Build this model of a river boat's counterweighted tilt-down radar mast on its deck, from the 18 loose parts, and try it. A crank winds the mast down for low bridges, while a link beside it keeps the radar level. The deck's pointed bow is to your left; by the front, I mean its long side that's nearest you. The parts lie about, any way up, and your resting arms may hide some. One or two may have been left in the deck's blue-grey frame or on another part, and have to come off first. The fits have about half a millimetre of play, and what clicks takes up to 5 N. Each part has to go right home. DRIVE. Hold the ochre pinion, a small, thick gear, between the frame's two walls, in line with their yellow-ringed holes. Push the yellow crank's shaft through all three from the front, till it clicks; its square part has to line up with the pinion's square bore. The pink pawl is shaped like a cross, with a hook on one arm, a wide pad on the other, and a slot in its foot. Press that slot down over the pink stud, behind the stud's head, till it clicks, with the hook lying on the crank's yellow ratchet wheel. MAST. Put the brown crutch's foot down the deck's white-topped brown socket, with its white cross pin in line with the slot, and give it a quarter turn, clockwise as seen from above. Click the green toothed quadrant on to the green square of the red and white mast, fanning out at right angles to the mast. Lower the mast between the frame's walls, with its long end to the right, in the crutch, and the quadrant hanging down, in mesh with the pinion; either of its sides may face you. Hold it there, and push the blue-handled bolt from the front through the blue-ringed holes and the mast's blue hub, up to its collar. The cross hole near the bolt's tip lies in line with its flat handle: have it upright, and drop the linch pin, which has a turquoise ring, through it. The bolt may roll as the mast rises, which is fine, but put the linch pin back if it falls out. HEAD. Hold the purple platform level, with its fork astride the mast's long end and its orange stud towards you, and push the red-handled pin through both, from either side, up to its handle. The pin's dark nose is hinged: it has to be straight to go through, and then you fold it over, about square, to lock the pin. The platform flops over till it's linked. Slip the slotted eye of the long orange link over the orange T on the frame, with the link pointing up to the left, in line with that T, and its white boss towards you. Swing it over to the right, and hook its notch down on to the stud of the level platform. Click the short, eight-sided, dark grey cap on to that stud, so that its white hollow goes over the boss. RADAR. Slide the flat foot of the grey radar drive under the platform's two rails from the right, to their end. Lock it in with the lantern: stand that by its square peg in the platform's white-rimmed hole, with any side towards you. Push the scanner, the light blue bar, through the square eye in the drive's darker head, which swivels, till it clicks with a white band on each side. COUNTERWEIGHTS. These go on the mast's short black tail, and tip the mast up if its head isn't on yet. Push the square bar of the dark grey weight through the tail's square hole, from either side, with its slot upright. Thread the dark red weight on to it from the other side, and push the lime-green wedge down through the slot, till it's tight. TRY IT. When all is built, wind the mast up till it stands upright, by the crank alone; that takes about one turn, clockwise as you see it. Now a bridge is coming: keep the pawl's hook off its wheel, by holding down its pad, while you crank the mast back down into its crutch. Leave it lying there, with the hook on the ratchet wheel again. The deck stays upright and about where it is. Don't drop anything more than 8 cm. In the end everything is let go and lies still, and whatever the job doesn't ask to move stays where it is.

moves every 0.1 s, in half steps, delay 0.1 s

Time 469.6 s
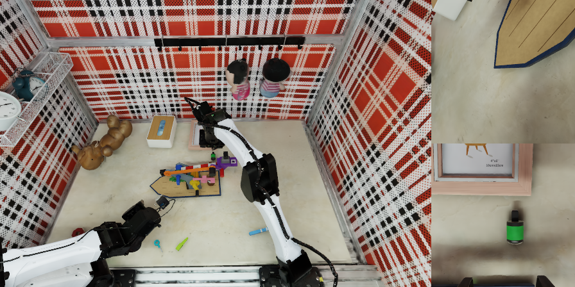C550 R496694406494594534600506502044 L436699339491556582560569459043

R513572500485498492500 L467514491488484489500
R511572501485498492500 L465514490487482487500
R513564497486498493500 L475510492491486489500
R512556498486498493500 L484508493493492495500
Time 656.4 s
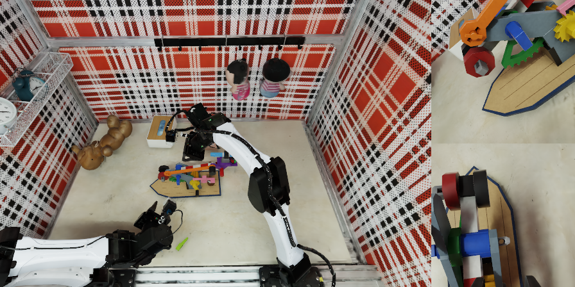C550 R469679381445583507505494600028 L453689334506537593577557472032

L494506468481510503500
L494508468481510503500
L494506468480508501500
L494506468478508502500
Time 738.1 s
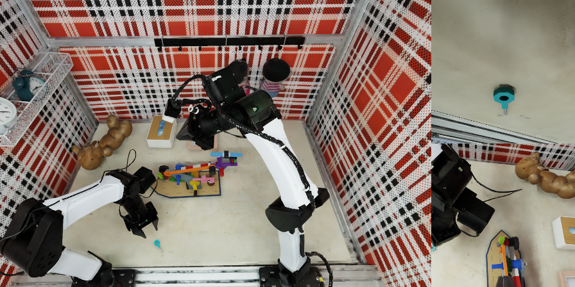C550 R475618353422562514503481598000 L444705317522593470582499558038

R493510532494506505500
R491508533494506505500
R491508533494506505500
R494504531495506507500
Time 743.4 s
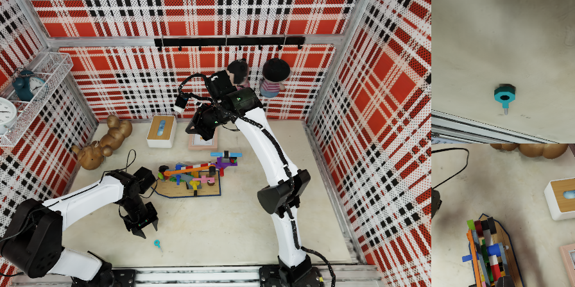C550 R477638377428567516520498598000 L444705316522593470582499558038

R503546534489508493500
R504548533489508493500
R507542530492508494500
R507538528492508494500
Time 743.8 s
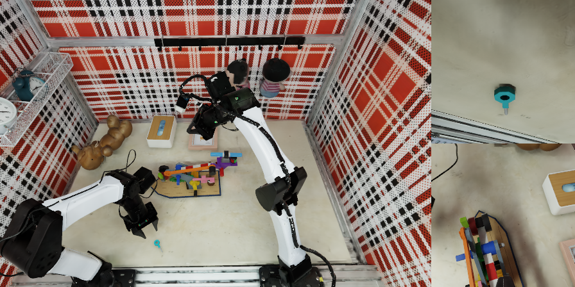C550 R477642380429569516522500597000 L444705316522593470582499558038

R507542528491506495500
R506546529491506495500
R507548530491508495500
R506546529491506495500
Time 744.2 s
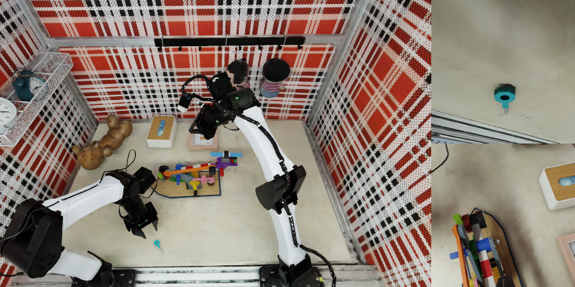C550 R479645383430570517525502597000 L444705316522593470582499558038

R505546527491506495500
R506544529491506495500
R506542529491508495500
R506542529491508495500
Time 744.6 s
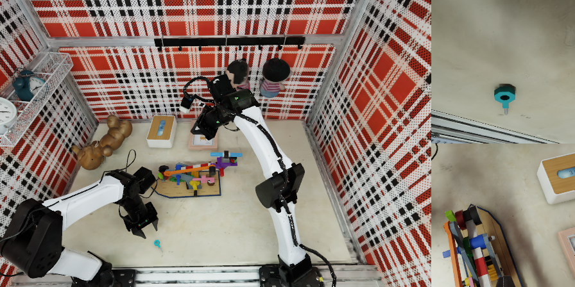C550 R480648385432571516527505596000 L444705316522593470582499558038

R506540529492508496500
R506538529492506496500
R506538529492506496500
R506544529491506495500
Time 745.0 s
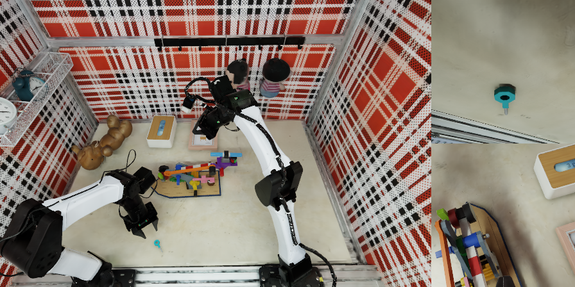C550 R481652389432572516530507595000 L444705316522593470582499558038

R508546525489508493500
R508542522491508495500
R509540524491508495500
R509542526489508496500
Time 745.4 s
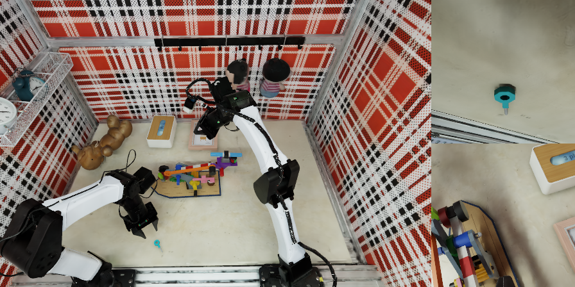C550 R481655391433573516532509594000 L444705316522593470582499558038

R510548528489508496500
R509550526487508497500
R509544524487508497500
R506546523487506497500
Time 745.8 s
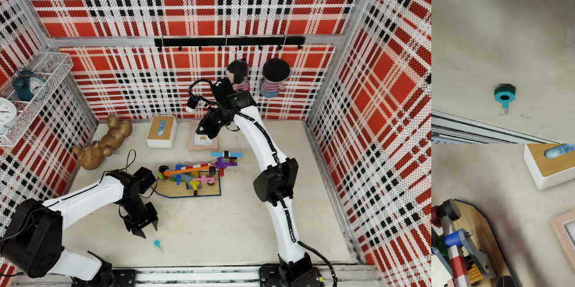C550 R483658394434574516536511593000 L444705316522593470582499558038

R506550523486506499500
R507548520486506499500
R507542518487506500500
R505542519487506500500
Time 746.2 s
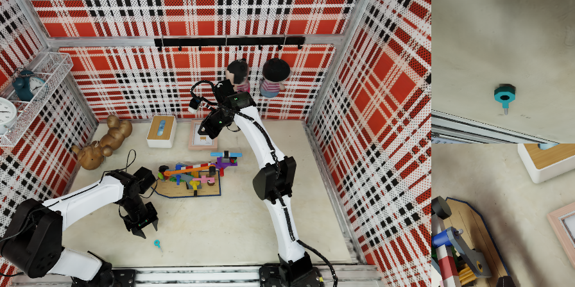C550 R485662397435575516539514591000 L444705316522593470582499558038

R504546520486506502500
R504552520483506501500
R504548520484506503500
R503542516485506504500
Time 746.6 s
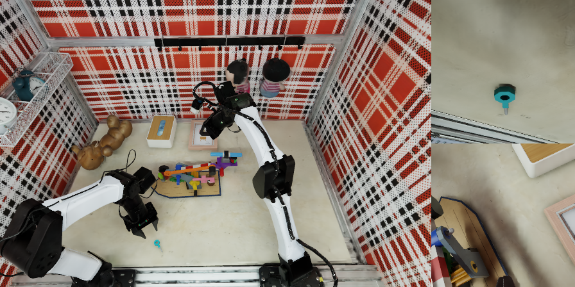C550 R486666400436575515541518589000 L444705316522593470582499558038

R500538513484506506500
R499542511482506507500
R499546508480506507500
R499552508477506506500
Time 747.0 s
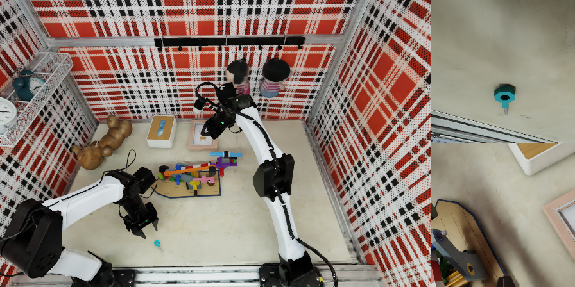C550 R487669402435574514544522587000 L444705316522593470582499558038

R498558507475506508500
R498558504472506507500
R497554503472506510500
R493550498471506511500
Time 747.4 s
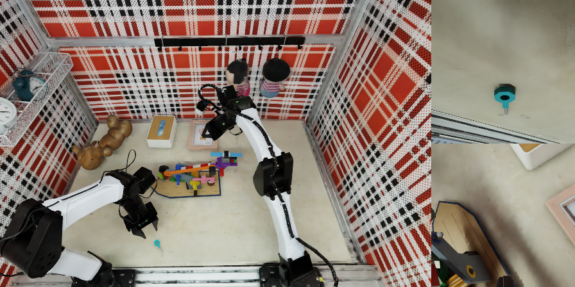C550 R487674403433573510547531583000 L444705316522593470582499558038

R491550492467506514500
R486548486464506517500
R485548482461506519500
R483538480463506521500
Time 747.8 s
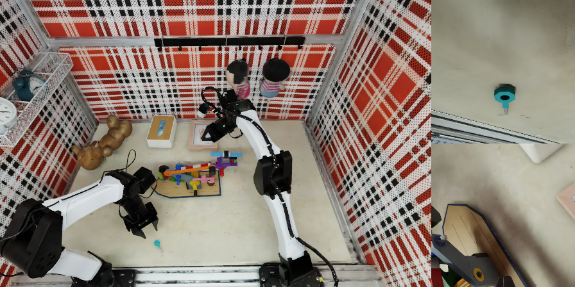C550 R486678401429570504547543577000 L444705316522593470582499558038

R482528478463506521500
R480516475465504521500
R477508475467502522500
R479510471467502520500
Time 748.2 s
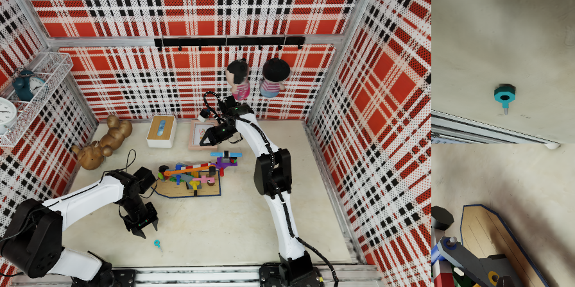C550 R484683398423564495545560566000 L444705316522593470582499558038

R480510470467502517500
R484514472469502516500
R487510475472502513500
R489506481478502511500
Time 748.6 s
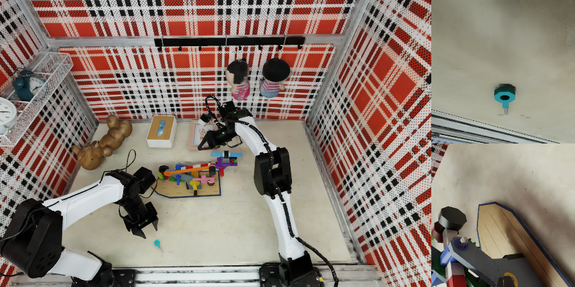C550 R482687395419558488543571556000 L444705316522593470582499558038

R492502484482500510500
R495498488488500507500
R494496489492498506500
R497498490493498504500
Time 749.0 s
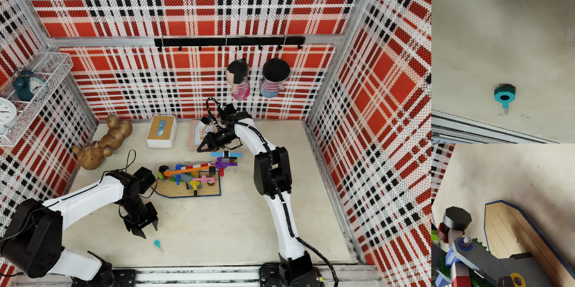C550 R481687394418556487542574552000 L444705316522593470582499558038

R498496491494498505500
R498496491494498505500
R498496491493498504500
R498498491494500502500
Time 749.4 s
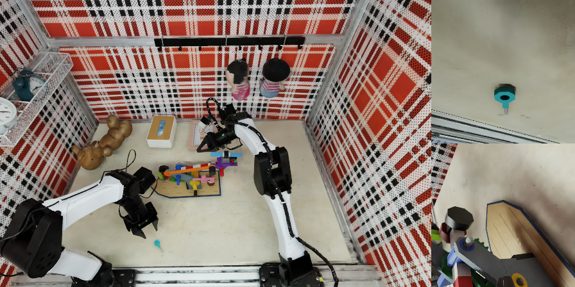C550 R481687394417555486541575552000 L444705316522593470582499558038

R499500493
hold
hold
hold
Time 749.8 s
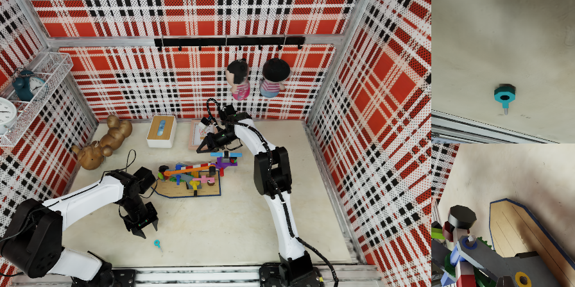C550 R481687393417554485540577550000 L444705316522593470582499558038

hold
L509512511506500498500
L519526520513498494500
R500496503 L523542509511496494500
R498496501 L522552498507492496500
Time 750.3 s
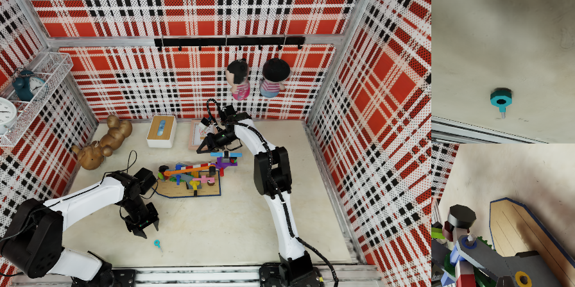C550 R481687392417554484540577549000 L446708316523593472582497557038

R500496503 L519552492503492500500
R500496503 L516550492501490502500
R500496503 L515542496500492500500
R500496503 L511540494498492501500
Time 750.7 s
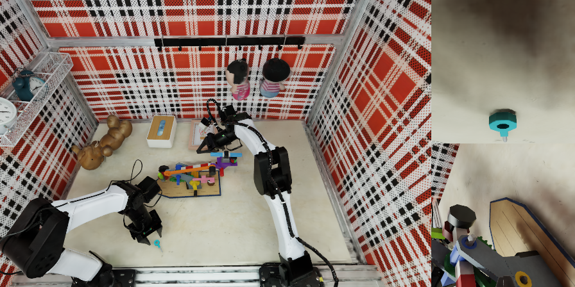C550 R481687392417554484540577549000 L447714313522593472581498558038

R498496501 L506530495498494501500
R498496501 L506524495498496501500
R500496503 L504516499
R500496500 L504512502
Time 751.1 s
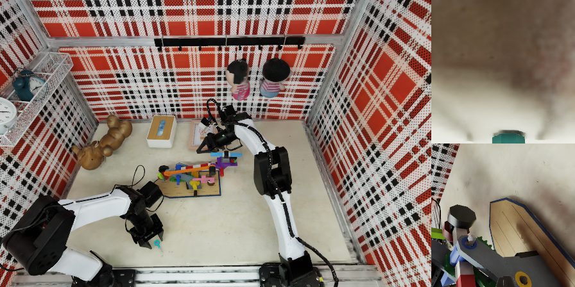C550 R481687392417554484540577549000 L447718311522593472581499559038

R500496500 L503508503
R500496500 L501508502
L501508502
L500508500
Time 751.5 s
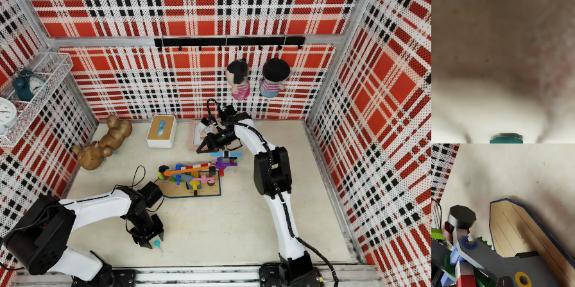C550 R481687393417553485540577550000 L448719312522593472581498559038

L500506500
hold
hold
L500502500498498501462
